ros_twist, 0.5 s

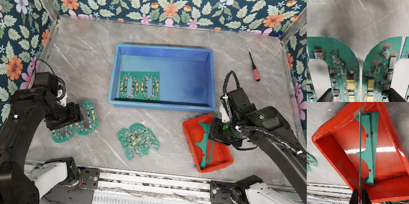R 171 -185 129, 3 23 -97, -17 -96 -23, 2. L 189 328 82, 7 -9 -99, 39 -92 11, 68. Camera -10 16 824, 38 2 -92, 10 -99 2

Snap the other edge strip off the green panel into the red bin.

right_twist: {linear: {x: -0.001, y: -0.001, z: 0.000}, angular: {x: 0.00, y: 0.00, z: 0.00}}
right_gripper: {position: 0.000}
left_twist: {linear: {x: -0.023, y: 0.016, z: -0.086}, angular: {x: 0.08, y: 0.02, z: -0.09}}
left_gripper: {position: 0.064}
